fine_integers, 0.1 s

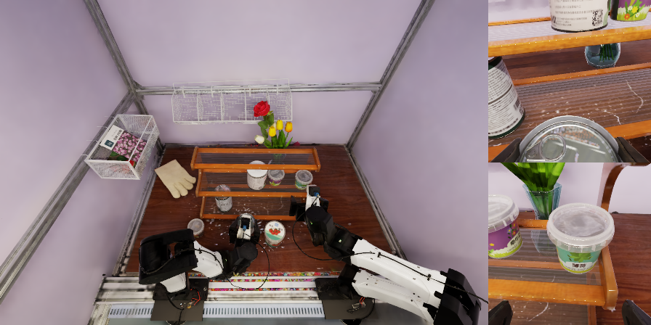R 279 -170 192, 95 4 -31, 4 -100 -1, 92. L 223 57 104, 97 -16 -20, -18 -98 -6, 72. Camera -123 59 891, 64 1 -77, 0 -100 -1
27950,-17004,19166,-25235,-486,-18214,9227,22334,5713,10406,23618,-2638,19469,7200

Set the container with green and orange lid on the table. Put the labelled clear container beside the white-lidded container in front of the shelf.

29335,-18052,21575,-25079,-943,-18250,9300,22083,5805,7411,23130,-2157,19657,6174
